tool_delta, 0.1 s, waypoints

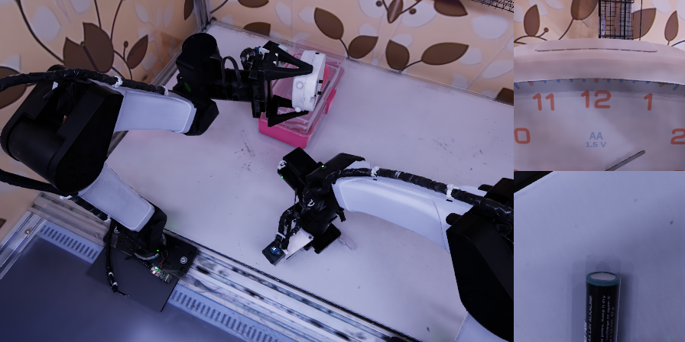R 91 683 228, -15 98 -13, -63 1 78, 13. L 79 430 421, 98 -6 -19, -6 -100 3, 92. Camera 701, 0 86 51, 100 1 0

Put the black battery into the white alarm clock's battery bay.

R500500501500501501513 L500501500500500500459
